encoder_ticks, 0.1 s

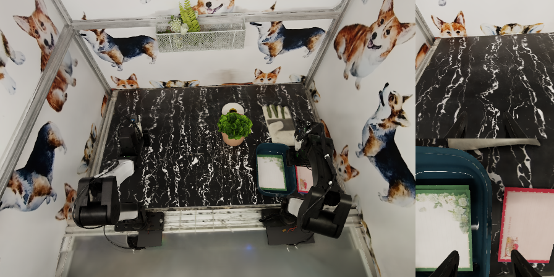R joints -19 65 47 -59 -3 -12, 204 -359 107, 20 -2 -98, -8 -100 1, 58. L joints 0 76 27 23 -2 3, 381 314 134, 90 4 -43, 2 -100 -6, 40. Camera -191 1 983, 52 1 -86, -3 -100 -3
1832,2789,2577,1372,2014,1909,58,2047,2907,2358,2306,2027,2079,40

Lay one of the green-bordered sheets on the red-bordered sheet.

2077,2789,2577,1362,2076,2189,58,2047,2907,2358,2306,2027,2079,40
